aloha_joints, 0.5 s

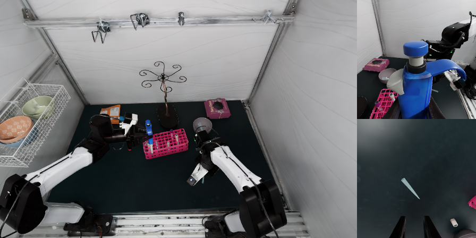R joints 23 81 58 -62 -1 -115, 230 -204 93, 7 4 -100, 66 75 7, 27. L joints -21 77 50 17 57 6, 297 44 287, 21 -97 -9, -98 -21 4, 32. Camera -112 -110 876, 64 5 -77, 6 -100 -1
[-0.364, 1.348, 0.878, 0.294, 0.987, 0.106, 0.35, 0.404, 1.422, 1.021, -1.086, -0.014, -2.001, 0.29]

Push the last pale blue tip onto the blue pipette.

[-0.360, 1.339, 0.918, 0.363, 1.034, 0.106, 0.00, 0.409, 1.450, 1.044, -1.151, -0.005, -2.016, 0.28]
